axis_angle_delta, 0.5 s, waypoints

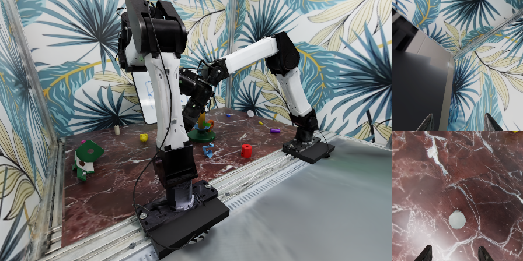R 220 178 108, 36 35 -87, 70 -72 1, 43. L 402 116 451, 22 -92 31, 67 -8 -74, 46. Camera -301 462 349, 77 -53 -36, -57 -82 0

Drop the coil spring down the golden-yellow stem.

right position: 1.2 1.2 -2.5; rotation: 0.92 0.38 -0.09 0.8; gripper: 4.2
